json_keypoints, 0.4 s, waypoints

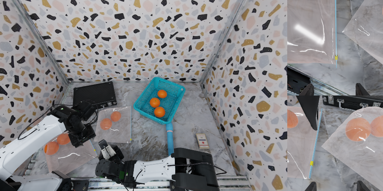R 155 118 107, 70 53 -48, 60 -80 0, 49. L 190 215 136, -1 0 -100, 59 -81 0, 50. Camera -57 -55 792, 64 -2 -77, -1 -100 2
{"right": {"points": [70.6, 54.3, 164.2, 134.2, 145.3, 107.0, 175.8, 90.0, 107.2]}, "left": {"points": [190.9, 215.3, 256.0, 211.0, 187.3, 135.9, 169.5, 243.6, 136.1]}}

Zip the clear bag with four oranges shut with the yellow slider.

{"done": true}
